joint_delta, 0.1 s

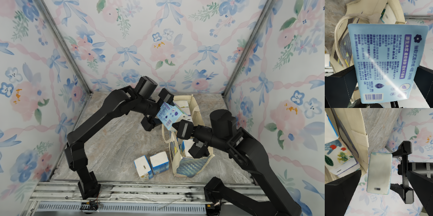R joints 42 51 80 -57 -7 -134, 174 -126 385, 57 66 -48, -26 70 66, 86. L joints -51 103 125 -65 13 -92, 253 -72 366, 27 -69 -67, 46 -52 72, 80. Camera -126 -51 867, 63 1 -77, 3 -100 1

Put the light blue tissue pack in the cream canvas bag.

R492502493507494496500 L500501500500500501460
